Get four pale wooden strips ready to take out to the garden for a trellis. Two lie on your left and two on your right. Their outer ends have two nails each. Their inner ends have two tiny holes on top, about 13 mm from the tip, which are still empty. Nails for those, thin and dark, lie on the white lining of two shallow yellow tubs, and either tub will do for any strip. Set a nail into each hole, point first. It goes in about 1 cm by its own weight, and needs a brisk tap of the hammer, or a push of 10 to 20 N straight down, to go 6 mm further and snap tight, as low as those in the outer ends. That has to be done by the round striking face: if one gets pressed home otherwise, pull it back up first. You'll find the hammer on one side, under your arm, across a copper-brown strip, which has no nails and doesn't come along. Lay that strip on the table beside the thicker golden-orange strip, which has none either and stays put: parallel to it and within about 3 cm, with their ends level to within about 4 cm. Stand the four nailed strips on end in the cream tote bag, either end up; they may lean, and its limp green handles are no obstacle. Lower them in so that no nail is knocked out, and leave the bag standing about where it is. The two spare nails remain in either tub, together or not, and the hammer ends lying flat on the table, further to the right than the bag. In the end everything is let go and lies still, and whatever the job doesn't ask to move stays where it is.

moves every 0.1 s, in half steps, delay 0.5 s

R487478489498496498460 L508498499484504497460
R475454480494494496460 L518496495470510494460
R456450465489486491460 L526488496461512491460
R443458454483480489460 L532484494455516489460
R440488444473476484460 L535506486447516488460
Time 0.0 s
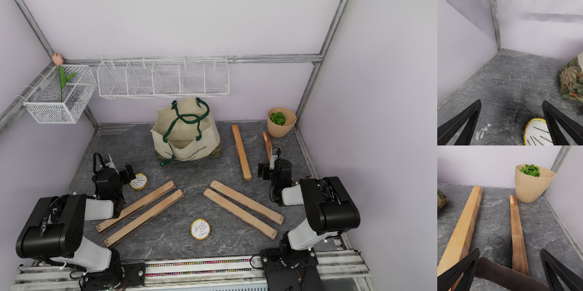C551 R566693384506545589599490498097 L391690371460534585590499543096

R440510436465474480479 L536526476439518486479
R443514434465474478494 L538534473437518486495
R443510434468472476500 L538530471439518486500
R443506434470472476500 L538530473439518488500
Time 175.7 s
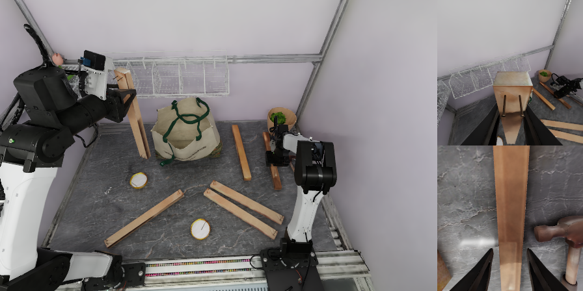C551 R573710392501599517600499503054 L442584365535520591593505463032

L515410537535496480490
L511416517533498484490
L511420511531500484490
L510422507529500486490
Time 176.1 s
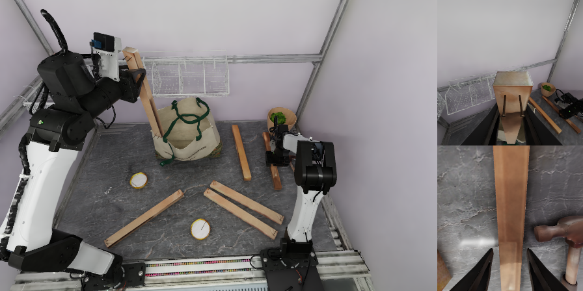C551 R573710392501599517600499503054 L448577378532508594595502468032

L512422507529502486490
L512428507527502488490
L512434507525502488490
L512434505525502488490
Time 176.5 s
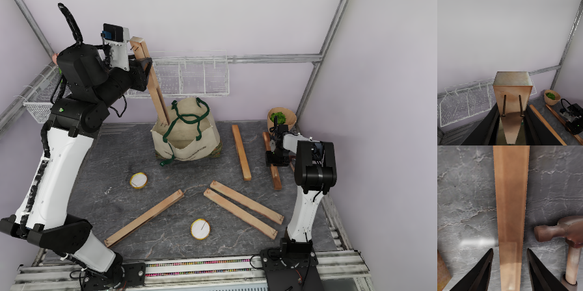C551 R573710392501599517600499503054 L450575386530504595595501470032

L512434503525502488490
L512434503525502488490
L510434499525502488490
L509434493525502488490
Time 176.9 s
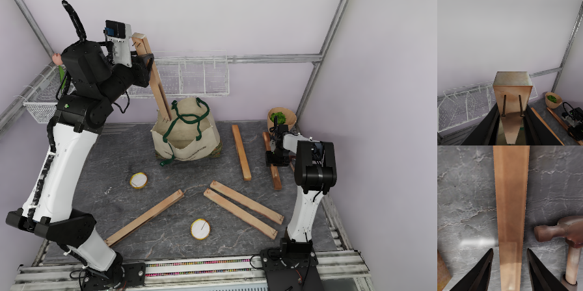C551 R573710392501599517600499503054 L451574390529502596596501471032

L507432488525502488490
L507432486525502488490
L507432486525502488490
L507432486525502488490
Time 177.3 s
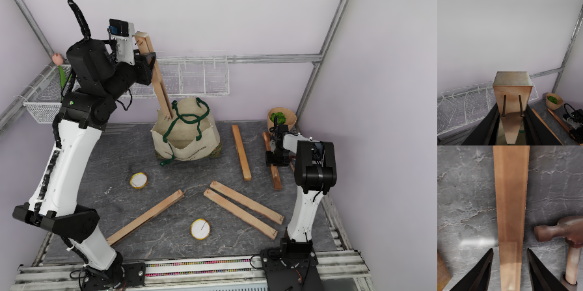C551 R573710392501599517600499503054 L452574392529501596596501471032

L505436488523502488490
L501450492519500491490
L498468498515500493490
L500484500508500497490
L502496502
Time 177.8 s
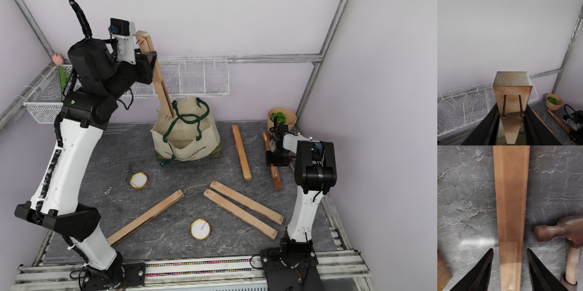C551 R573710392501599517600499503054 L452573393530500595595500470032

L502506504
L502512504
L502512504
L502512504
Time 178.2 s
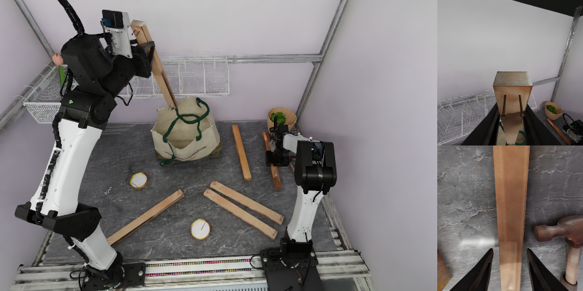C551 R573710392501599517600499503054 L453565391530490595595499470032

L500506500
L500504500
hold
hold
